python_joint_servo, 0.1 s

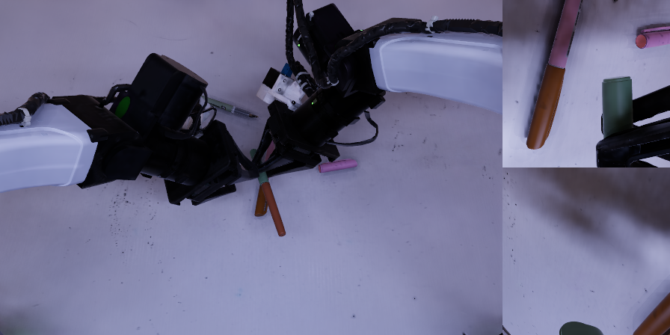R joints 31 112 76 -43 -40 20, 278 -9 80, -20 63 -75, 19 -72 -66, 16. L joints -40 87 48 -14 19 -62, 251 24 95, 22 -60 -76, 19 -74 64, 32. Camera -109 1 695, 53 1 -85, 2 -100 0
right.servo_j([0.539, 1.951, 1.327, -0.748, -0.693, 0.349])
right.gripper.move(0.016)
left.servo_j([-0.703, 1.523, 0.834, -0.248, 0.325, -1.087])
left.gripper.move(0.032)

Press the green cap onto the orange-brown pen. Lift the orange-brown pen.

right.servo_j([0.522, 1.969, 1.367, -0.772, -0.656, 0.342])
right.gripper.move(0.000)
left.servo_j([-0.632, 1.531, 0.917, -0.395, 0.405, -0.807])
left.gripper.move(0.037)
